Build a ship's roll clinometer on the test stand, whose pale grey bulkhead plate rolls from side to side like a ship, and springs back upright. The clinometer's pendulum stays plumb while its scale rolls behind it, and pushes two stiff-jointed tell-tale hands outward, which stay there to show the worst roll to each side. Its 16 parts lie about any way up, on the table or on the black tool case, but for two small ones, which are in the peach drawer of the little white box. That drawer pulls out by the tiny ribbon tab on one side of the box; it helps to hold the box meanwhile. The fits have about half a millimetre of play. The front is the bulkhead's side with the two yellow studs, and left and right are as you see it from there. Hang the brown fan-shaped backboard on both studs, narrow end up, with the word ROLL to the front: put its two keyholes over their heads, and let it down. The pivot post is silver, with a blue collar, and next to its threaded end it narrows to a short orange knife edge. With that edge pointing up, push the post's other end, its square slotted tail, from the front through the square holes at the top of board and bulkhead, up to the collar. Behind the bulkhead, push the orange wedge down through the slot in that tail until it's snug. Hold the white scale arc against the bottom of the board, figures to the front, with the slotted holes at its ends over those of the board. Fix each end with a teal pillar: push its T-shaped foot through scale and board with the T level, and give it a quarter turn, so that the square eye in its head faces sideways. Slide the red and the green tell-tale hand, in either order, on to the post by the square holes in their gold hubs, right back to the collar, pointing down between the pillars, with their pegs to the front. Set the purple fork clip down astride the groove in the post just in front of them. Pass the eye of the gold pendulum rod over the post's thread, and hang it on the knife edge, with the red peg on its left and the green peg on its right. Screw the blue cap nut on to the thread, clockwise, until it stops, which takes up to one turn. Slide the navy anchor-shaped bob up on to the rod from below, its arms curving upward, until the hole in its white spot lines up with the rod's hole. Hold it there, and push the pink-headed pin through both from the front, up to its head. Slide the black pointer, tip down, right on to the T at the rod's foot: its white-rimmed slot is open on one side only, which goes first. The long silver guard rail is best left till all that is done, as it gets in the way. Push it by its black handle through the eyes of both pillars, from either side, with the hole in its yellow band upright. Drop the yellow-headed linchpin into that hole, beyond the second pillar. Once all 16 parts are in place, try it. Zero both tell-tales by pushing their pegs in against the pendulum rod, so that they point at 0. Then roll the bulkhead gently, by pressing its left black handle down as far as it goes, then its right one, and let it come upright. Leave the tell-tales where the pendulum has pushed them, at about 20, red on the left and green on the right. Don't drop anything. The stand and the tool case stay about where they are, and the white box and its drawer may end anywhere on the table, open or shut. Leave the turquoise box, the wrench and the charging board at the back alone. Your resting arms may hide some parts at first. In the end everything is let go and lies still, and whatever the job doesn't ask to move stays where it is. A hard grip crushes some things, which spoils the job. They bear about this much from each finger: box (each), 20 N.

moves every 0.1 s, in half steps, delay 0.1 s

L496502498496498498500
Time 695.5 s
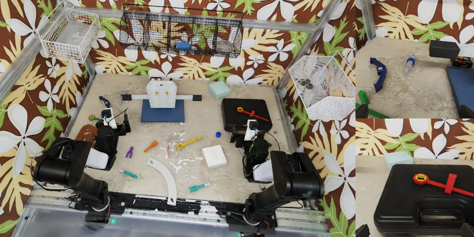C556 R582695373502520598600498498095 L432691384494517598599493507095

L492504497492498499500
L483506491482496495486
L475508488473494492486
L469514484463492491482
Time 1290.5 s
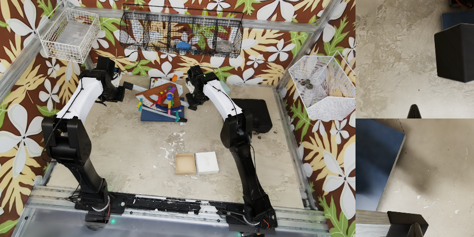C556 R526703412493596528593496538000 L435678398505591540599500488000

R484524497
R484524497
R484524497
R484522497
R484524497
R484524497
R484524497
R484524497
R484524497
R484524497
R484524497
R486520495
R489518493496500502500
R495512488494500504500
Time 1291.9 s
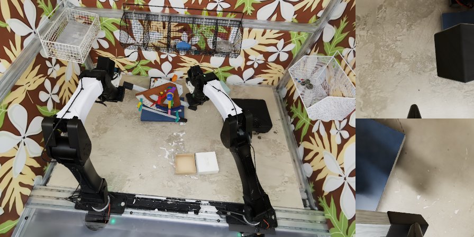C556 R526703412493596528593496537000 L435678398505591540599500488000

R501506484490500505500
R505498482490500505500
R508490479490500505500
R510480479490500505500
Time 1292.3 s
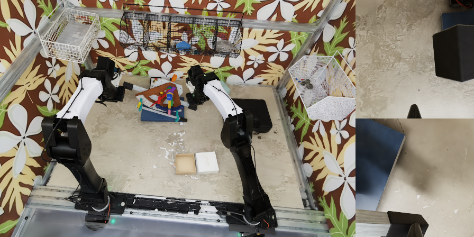C556 R527702412492596528593496537000 L435678398505591540599500488000

R512472479492502505500
R510466477494502504500
R510464477496500504500
R510460477498500506500
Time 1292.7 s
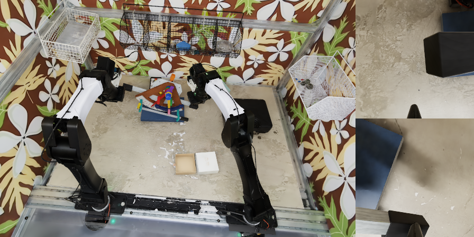C556 R528699412492596528593497537000 L435678398505591540599500488000

R510456477
R508452477500500506500
R506450477500500506500
R506448477502500506500
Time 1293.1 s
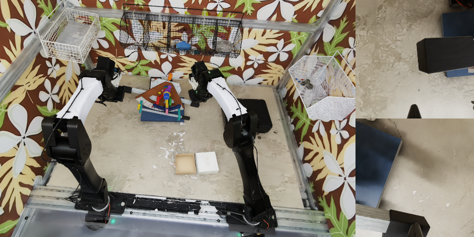C556 R529695412490595531593498536000 L435678398505591540599500488000

R506446477504500506500
R504446478505500508500
R504446480507500507500
R505446482509500507500
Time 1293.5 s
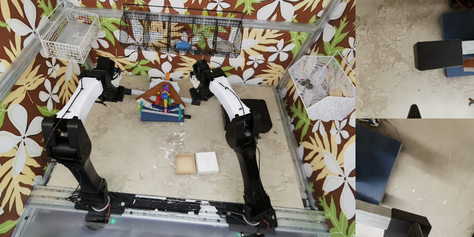C556 R529691411489594533593498536000 L435678398505591540599500488000

R503446484509500507500
R503440484509500507500
R505436486506500505500
R505436486506500505500
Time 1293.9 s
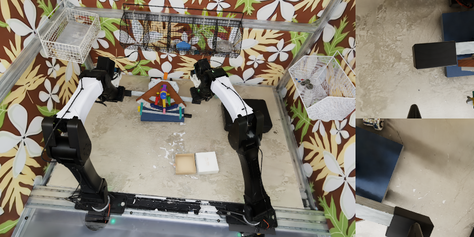C556 R529689411488593536593498536000 L435678398505591540599500488000

R505434486504500506500
R505440486504500504500
R505446488504500504500
R507460487
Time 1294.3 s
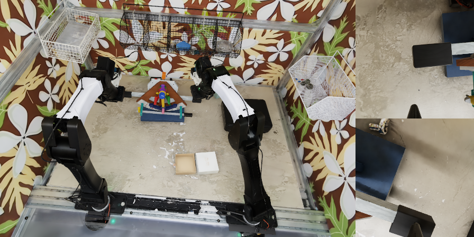C556 R529685411486592537593500536000 L435678398505591540599500488000

R507464487
R507464489
R505462492
R505464492
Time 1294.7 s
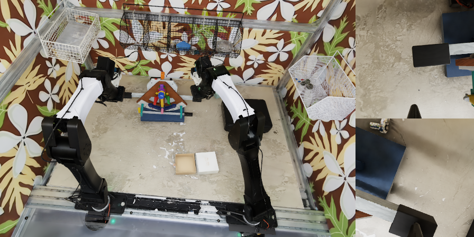C556 R529685410486593535593500536000 L435678398505591540599500488000

R504464494
R504470496506500502500
R502476500
R502488502
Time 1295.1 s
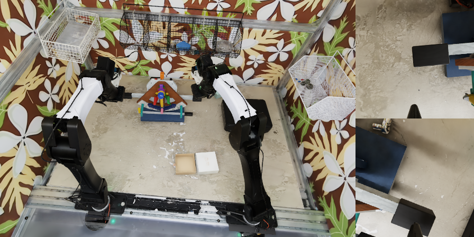C556 R529680409486592537593500536000 L435678398505591540599500488000

R500504502
R500512504
R500512504
R500512502
R500512502
R500512502
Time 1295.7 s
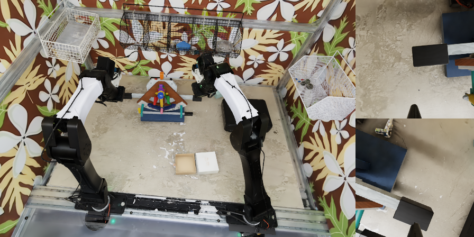C556 R529679409485591538593500536000 L435678398505591540599500488000

R500508502
R500506502
R500506502
R500506500
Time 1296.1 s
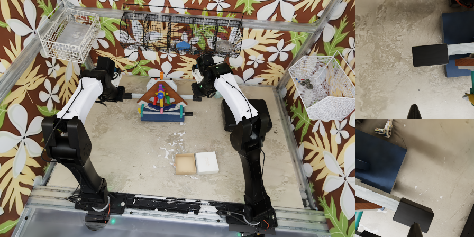C556 R529680409485591538593500536000 L435678398505591540599500488000

R500506500
R503504492 L496494494500500500514
R507502481 L491488489500500500509
R517494457 L482476477500500500540
R525466440 L473462464500500500533
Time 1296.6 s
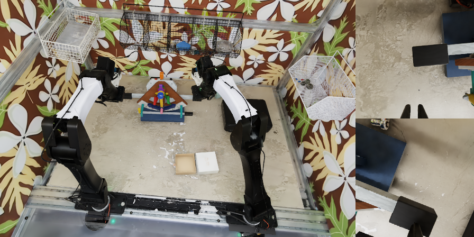C556 R530685406487593534593500536000 L434678398505592540599500489024

R530442427508500503526 L468448452502502500540
R527428440512500505526 L470438448504502500539
R521436460512502505518 L480446453502504500528
R520450468508502503540 L489462465500504498517
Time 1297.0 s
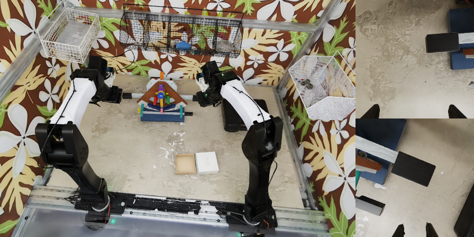C556 R535678394486592536593500536025 L429672392503591541600501490081

R518462472504502502540 L496474474500504498509
R520466472502500502534 L499472482
R518464472502500502515 L499470486
R518466472502500502508 L499468488506502498500
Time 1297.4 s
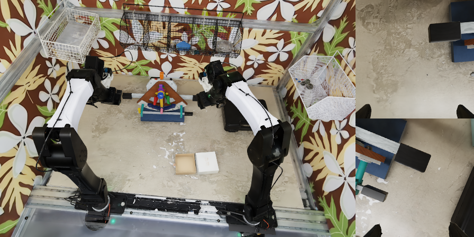C556 R537674391486592537593500536077 L428672390504592538599501489089

R516470473 L497468488506502498500
R514476475500500500512 L499468490506502498500
R514478475498500500512 L499468492506502498500
R514476475498500500507 L502470494506502498500
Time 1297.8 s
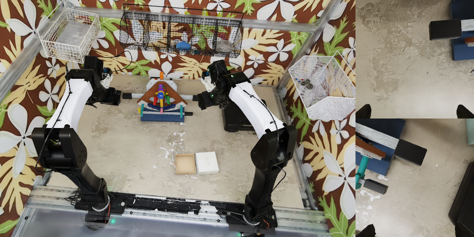C556 R538672389486591538593500536089 L428672389504593538599500489089

R514476475 L502468494508502497500
R512478479 L502470494508502497500
R509482483 L500472496506502498500
R507486485 L500482498
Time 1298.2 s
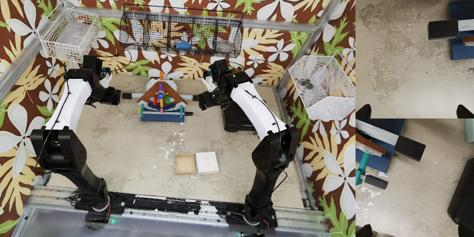C556 R539670388486592538594500535089 L428669388505592540599500489089

R507488487 L502494500
R507488487 L502506498
R507488487 L502506498
R505488490 L500504500
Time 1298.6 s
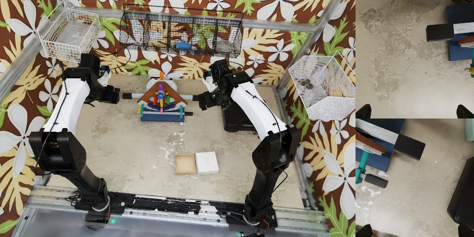C556 R539670387486592537594500535089 L428667388505591541599500488089

R504490494 L500504500
R502496496 L500504500
L500504500
L500504500
